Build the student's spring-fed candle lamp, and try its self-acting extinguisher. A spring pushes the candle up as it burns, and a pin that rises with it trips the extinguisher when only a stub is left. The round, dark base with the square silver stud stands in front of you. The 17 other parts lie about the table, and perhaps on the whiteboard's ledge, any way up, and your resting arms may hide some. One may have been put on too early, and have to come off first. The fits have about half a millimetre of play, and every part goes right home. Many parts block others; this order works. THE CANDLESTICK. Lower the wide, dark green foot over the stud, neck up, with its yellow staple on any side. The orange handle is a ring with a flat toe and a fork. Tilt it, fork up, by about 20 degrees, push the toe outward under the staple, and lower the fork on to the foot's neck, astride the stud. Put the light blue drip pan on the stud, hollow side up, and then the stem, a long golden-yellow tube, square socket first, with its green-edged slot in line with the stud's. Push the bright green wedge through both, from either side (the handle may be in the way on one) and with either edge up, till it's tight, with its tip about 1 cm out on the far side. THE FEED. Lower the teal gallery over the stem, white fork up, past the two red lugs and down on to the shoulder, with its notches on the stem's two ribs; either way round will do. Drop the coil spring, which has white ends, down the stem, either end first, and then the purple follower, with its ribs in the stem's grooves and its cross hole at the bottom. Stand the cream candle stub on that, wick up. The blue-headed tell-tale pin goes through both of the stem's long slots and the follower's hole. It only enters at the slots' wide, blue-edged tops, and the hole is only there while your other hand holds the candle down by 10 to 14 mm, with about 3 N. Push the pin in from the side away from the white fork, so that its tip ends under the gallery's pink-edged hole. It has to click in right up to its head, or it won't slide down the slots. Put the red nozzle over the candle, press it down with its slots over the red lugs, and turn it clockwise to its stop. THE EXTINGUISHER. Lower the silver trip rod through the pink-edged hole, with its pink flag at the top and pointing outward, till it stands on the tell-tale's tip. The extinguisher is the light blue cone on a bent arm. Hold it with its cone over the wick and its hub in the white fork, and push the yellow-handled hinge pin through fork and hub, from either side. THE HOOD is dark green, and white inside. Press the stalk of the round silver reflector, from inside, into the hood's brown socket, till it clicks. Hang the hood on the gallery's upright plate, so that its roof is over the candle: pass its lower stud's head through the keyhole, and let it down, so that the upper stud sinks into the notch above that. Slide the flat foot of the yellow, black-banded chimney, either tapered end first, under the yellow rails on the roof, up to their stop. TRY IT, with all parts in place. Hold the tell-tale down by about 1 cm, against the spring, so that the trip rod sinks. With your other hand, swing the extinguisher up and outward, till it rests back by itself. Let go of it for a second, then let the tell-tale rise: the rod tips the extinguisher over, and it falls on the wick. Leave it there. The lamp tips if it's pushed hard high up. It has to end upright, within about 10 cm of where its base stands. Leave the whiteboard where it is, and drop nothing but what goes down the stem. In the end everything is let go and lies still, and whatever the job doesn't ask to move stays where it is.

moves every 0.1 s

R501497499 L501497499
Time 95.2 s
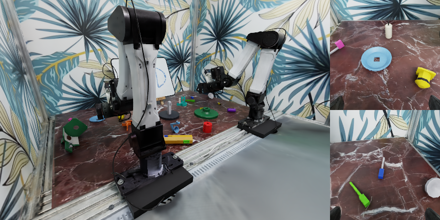C521 R567558506473535590595493531093 L432562416443540572579502561093

R501494498499500499500 L501494498499500499500
R502488495497500498500 L504488495497500497500
R503481492496500498500 L506481493496500496500
R501476487491499498500 L511476494494500492500
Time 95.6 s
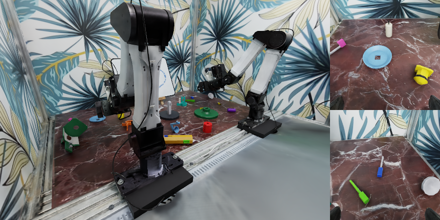C521 R568554504473537589595492532093 L434558415444543571579502561093

R498477482486498498500 L516477494492499486500
R494479470478497498500 L527477491488499479500
R493482460472496498500 L535479487485498474500
R495481448467496498500 L544476481483497471500
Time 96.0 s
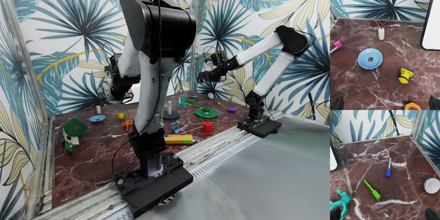C521 R565542500470546584594498535093 L438546416450551570579495561093

R498480440464497498500 L550474475482496469500
R507476432464498498500 L554469464481495470500
R515473427465499498500 L554464454482494472500
R528472424467501497500 L553463442483493475500
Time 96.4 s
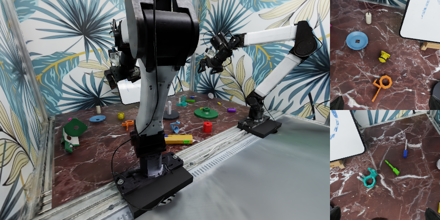C521 R562526481463567564591513539093 L454528412466570563575481563093

R536471423469502497500 L552464435483493477500
R541473428473502497500 L547467432485493480500
R543475433477502497500 L541468433488494483500
R540480444481502498500 L532475440490494486500
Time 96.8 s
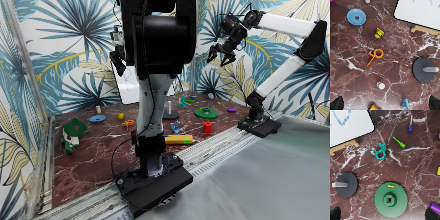C521 R570512462460578549590524536093 L467512397476579557569473567093

R535483454485502498500 L526479448493495489500
R526489469490502499500 L519486463495496492500
R518491478493502500500 L513490474497498495500
R511497487495502500500 L507494483498498497500
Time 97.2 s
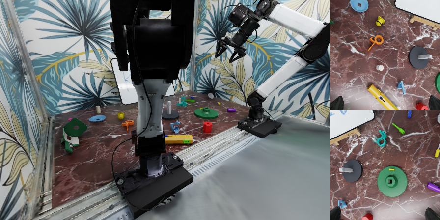C521 R576507453460581542590527533093 L473506388480581554566470569093

R507498492497501500500 L503497489499498498500
R505499495 L502498492
R504498496 L501497493
R504498497 L501497494
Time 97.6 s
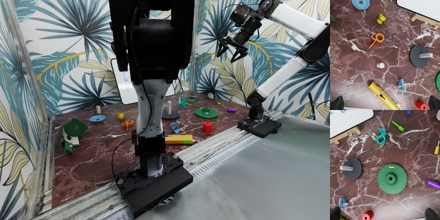C521 R577507452460581542590528532093 L473506387480582553565470570093

R503497497 L501497495
R503497497 L501497496
R502498498 L501498497
hold
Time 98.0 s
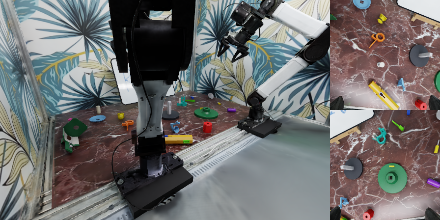C521 R578506451459581541590529532093 L473506385480582554564470570093

hold
hold
hold
hold
R494505503501495497466
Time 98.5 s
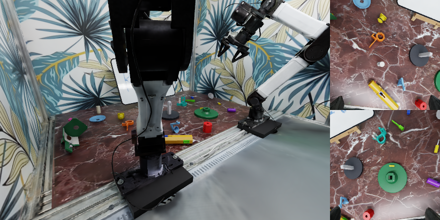C521 R578506451459581541590529532093 L473506385480582554564470570093

R490510505502490494466
R479524509504477488482
R469537513506466483500
R461553517509452480500
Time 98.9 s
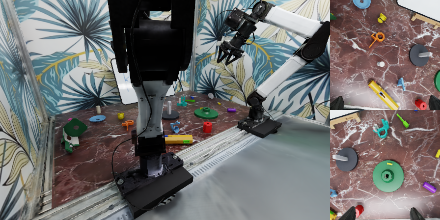C521 R575512452462585536587520546060 L474506385480582554564470570093

R456561519511441480500
R460567517511434482500
R463569515511430486500
R473570509508429490500
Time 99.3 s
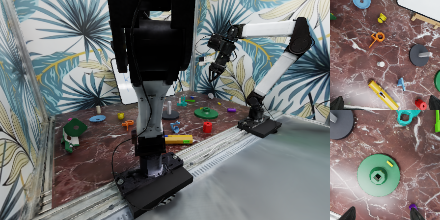C521 R565538458470594517544498590060 L474506385480582554564470570093

R480573504506430493500
R491568497502438496500
R498562491499446498500
R502545490498460500500
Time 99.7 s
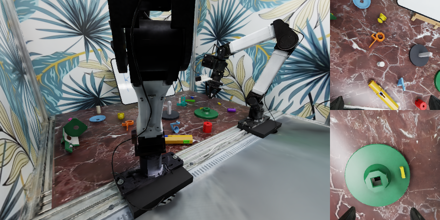C521 R564560457476597499490498600060 L474506385480582554564470570093

R504533489497472501500
R502519492497483502500
R501511494497490502500
R501506495497494501500
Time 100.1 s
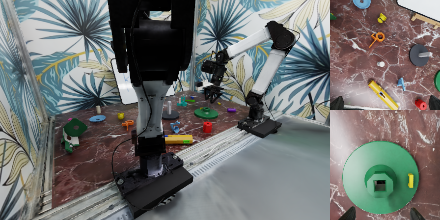C521 R564565456475597495474498597060 L474506385480582554564470570093

R502506494497496500500
R503506494496497500500
R503506494496498500500
R502504496
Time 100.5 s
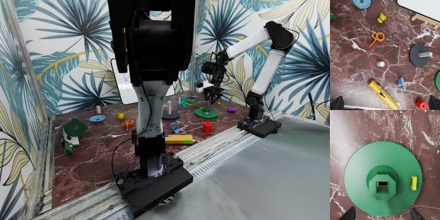C521 R565566455475597492471500596060 L474506385480582554564470570093

R501502497
hold
hold
hold
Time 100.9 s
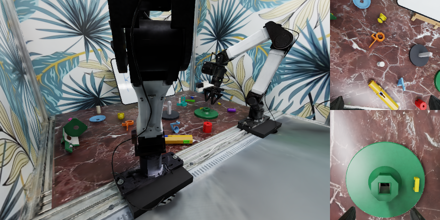C521 R565567455475596491470501596060 L474506385480582554564470570093

hold
R500502500
R499504500
R497508501501501500500
R494511502
R492513503
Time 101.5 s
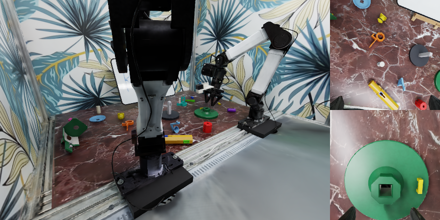C521 R565570455475596490471502596060 L473506385480582554564470570093

R491513504502502502500
R490513503503501502500
R491511503503501502500
R491507503503501502500
